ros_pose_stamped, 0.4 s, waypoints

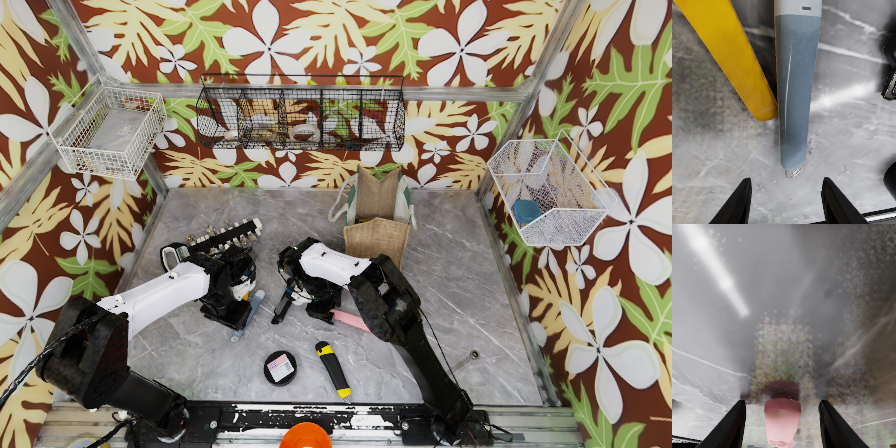R 268 -50 14, -11 -32 -94, 95 -31 -1, 50. L 220 207 56, -4 2 -100, -37 -93 0, 48. Camera -120 -56 886, 63 0 -78, 1 -100 0
right_pose: {position: {x: 0.2680, y: -0.0503, z: 0.0145}, orientation: {x: 0.797, y: 0.579, z: -0.144, w: 0.099}}
right_gripper: {position: 0.0498}
left_pose: {position: {x: 0.2202, y: 0.2069, z: 0.0559}, orientation: {x: -0.982, y: 0.187, z: 0.020, w: 0.004}}
left_gripper: {position: 0.0476}

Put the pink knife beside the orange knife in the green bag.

right_pose: {position: {x: 0.2672, y: -0.0538, z: 0.0112}, orientation: {x: 0.795, y: 0.578, z: -0.151, w: 0.107}}
right_gripper: {position: 0.0098}
left_pose: {position: {x: 0.2263, y: 0.2001, z: 0.0127}, orientation: {x: -0.982, y: 0.190, z: 0.010, w: 0.000}}
left_gripper: {position: 0.0477}
